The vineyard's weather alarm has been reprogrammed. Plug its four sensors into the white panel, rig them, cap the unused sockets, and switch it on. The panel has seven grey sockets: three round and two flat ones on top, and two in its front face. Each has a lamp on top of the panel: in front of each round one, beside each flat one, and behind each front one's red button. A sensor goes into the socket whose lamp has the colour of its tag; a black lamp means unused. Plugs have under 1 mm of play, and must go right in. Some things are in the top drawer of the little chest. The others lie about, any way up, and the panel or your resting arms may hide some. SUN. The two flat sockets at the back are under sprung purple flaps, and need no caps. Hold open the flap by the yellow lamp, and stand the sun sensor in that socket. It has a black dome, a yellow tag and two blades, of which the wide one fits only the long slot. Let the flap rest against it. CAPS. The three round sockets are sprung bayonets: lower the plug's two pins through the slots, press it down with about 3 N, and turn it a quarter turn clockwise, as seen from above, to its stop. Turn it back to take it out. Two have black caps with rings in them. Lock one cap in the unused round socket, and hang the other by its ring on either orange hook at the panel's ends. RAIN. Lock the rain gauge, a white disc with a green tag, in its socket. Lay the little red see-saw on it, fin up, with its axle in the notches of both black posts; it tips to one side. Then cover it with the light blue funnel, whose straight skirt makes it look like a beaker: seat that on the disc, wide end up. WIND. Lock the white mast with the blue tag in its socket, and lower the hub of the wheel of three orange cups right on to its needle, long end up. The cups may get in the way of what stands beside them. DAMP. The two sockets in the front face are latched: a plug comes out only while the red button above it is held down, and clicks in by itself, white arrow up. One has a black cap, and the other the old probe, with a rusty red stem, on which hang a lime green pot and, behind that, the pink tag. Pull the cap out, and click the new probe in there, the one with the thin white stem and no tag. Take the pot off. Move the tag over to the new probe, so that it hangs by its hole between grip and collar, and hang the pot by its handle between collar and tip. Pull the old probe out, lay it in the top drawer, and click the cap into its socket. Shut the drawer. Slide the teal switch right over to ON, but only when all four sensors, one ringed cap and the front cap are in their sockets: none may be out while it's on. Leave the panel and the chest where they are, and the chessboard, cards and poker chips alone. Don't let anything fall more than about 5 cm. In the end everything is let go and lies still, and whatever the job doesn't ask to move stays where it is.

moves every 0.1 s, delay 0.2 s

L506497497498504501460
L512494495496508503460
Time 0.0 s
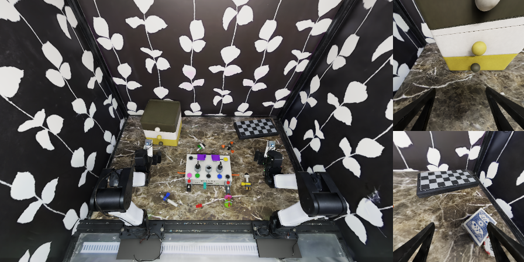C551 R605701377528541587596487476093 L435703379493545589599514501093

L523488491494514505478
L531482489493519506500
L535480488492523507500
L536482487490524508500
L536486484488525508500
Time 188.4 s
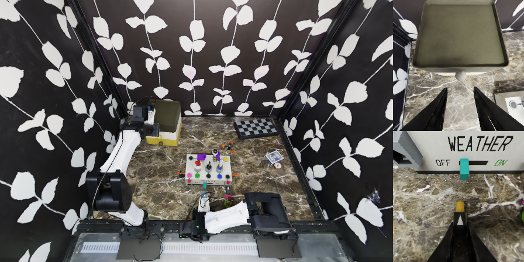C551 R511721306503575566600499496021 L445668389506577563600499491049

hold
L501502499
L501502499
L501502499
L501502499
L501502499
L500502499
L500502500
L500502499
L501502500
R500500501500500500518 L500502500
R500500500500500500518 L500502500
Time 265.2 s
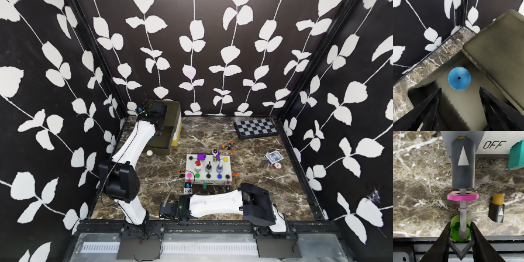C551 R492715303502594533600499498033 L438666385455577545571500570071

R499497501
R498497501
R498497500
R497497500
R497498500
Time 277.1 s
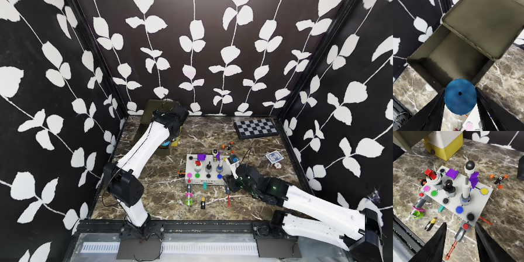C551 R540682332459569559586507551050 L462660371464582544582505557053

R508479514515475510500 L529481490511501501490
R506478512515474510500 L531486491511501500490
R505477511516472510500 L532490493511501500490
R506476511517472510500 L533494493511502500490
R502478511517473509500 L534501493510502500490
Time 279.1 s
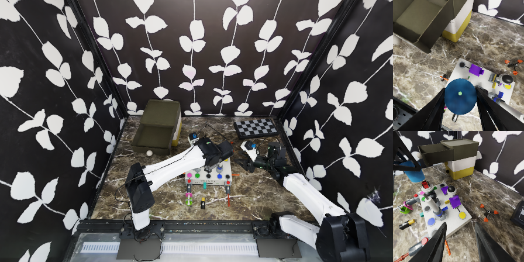C551 R552678354426544551557500582050 L500670347472581552591504542053

R494494499503497503500 L512496512509500499490
R495495498502497503500 L510495513509500499490
R496498498501497502500 L509495513509500499490
R497499498 L509495512508501499490
L509495512508501499490
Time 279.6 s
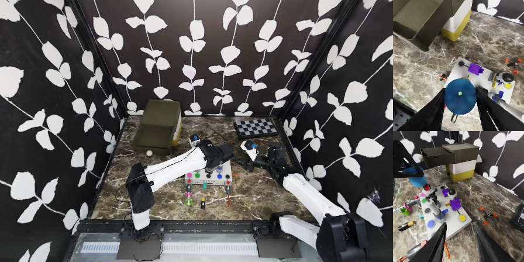C551 R551676354425541551556499583050 L501671346473580553591503542053

L508495510507501500490
L505496508505501500490
L503496505503501500490
L501495503
L500496501
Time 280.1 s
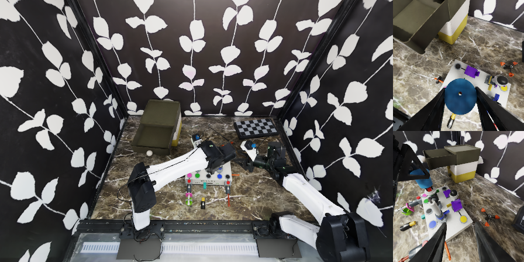C551 R550676354423540550554499584050 L503671349473577557591500542053

L500497501
L500497500
L500497500
L500498500
hold
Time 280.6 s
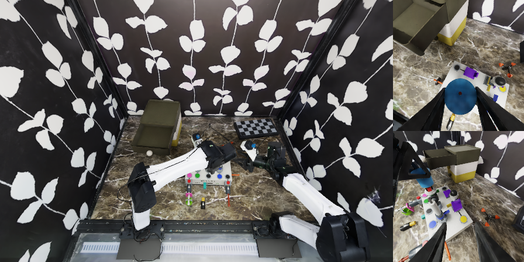C551 R550676354423540550554499584050 L504671349474577559591500541053

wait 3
L500504500500499499490
L500507500500499498490
L500510500500499497490
L500514499500499497490
L499513499500499496490
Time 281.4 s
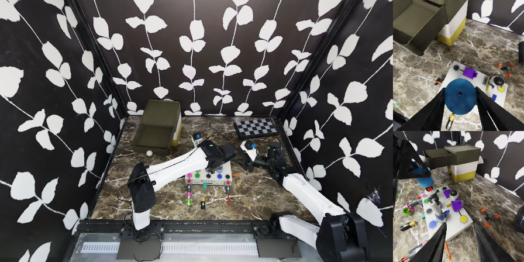C551 R550676354423540550554499584050 L504671350474576559591499541053

L500510499500499495490
L500506499500499495490
L498504499500499495490
L496505498499499495490
L495505497499499496490
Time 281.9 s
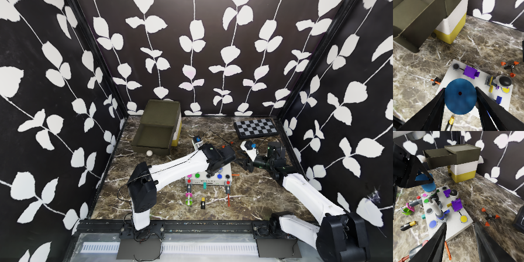C551 R550676354423541550554499584050 L504676350474577559591500541053

L497503498499499496490
L499501498499500496490
L499500498499500497490
L498500498499500497490
L497500497499500497490
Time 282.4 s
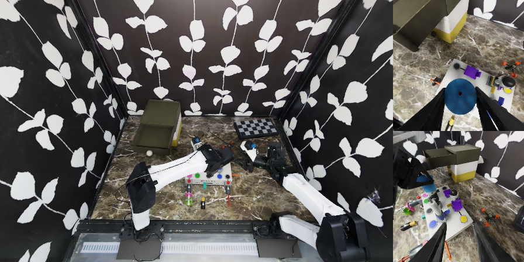C551 R550676354423541550554499584050 L503677349474577559591499541053

L497500498
hold
hold
hold
hold
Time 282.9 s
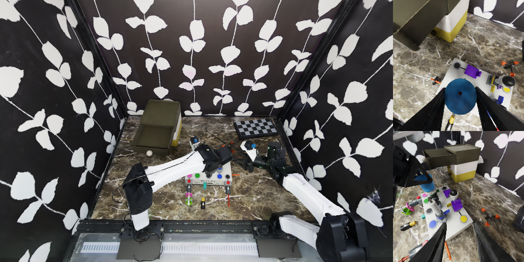C551 R550676354423541550554499584050 L503677349476578558591497541053

L500502500
L500503500
L500504500
L500504500
L501505500
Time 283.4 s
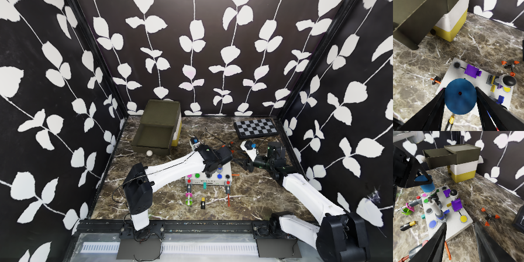C551 R550676354424541550554499584050 L503677349477578558591497541053

L500506500
L500505500
L500503500
hold
hold
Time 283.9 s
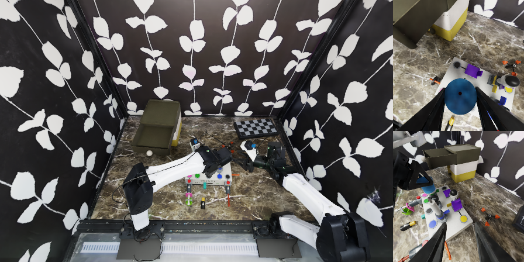C551 R550676354424541550554499584050 L503679349477578558591497541053

L500502500
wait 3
L500501500500499500518
L500501500500499500518
L500501500500500501514
hold
hold
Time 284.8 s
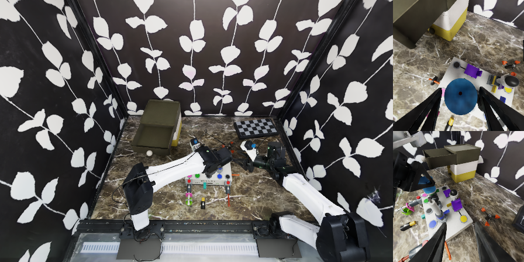C551 R550676354424541550554499584050 L503679349477578558591496541070

hold
L500495494499499501500
L500490488499499502500
L503479482
L507471477
R499504495496499501460 L511470476500500501473
R497508490492498502460 L512473476501501501473
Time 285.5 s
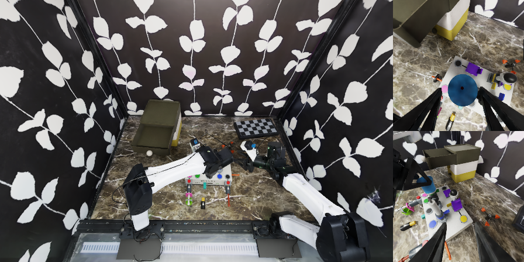C551 R550676354424541550554499584050 L503676346477578558591497541070

R495512485487496503468 L516494476502504503512
R493515480484495505489 L519511476504506504527
R491516478482494505500 L522523478505508505515
R490516476481493506500 L525528480507508505500
R490516475480493506500 L529528483508509503500
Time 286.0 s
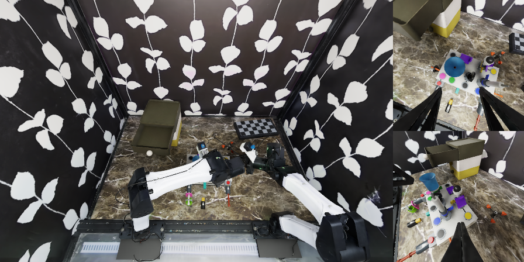C551 R550679351422544545553507585000 L511670335481578560594495535070

R491516475479494507500 L531526483509509501500
R491515475479494507500 L532525483509509500500
R491515475479494507500 L533524483510509500500
R491515474479493507500 L533525483510510500500
R491514474480493507500 L532525483510510501500
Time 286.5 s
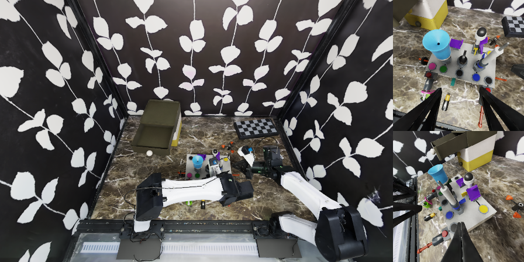C551 R547686344418548530546527585000 L521682326486573567598499522070

R491514473480493507500 L532525482509510501500
R491512475481494507500 L530523484509510501500
R492508480484495506500 L522516489508507500500
R493505482486496506500 L518513491507506501473
R494504484487497505500 L517510493507506501473
